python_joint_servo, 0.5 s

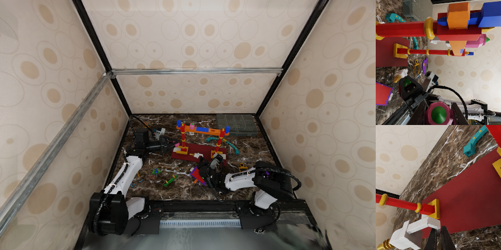R joints 68 95 31 33 51 81, 262 -29 107, 93 18 -33, -16 -61 -78, 3. L joints -4 67 45 -8 65 -58, 280 128 262, 28 -93 -22, 1 -23 97, 27. Camera -126 71 897, 65 -2 -76, -2 -100 0
right.servo_j([1.183, 1.663, 0.541, 0.575, 0.888, 1.407])
right.gripper.move(0.003)
left.servo_j([-0.061, 1.165, 0.783, -0.148, 1.138, -1.008])
left.gripper.move(0.027)

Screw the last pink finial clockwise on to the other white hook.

right.servo_j([1.138, 1.837, 0.519, 1.350, 1.110, 1.797])
right.gripper.move(0.000)
left.servo_j([-0.068, 1.160, 0.782, -0.151, 1.173, -1.018])
left.gripper.move(0.013)
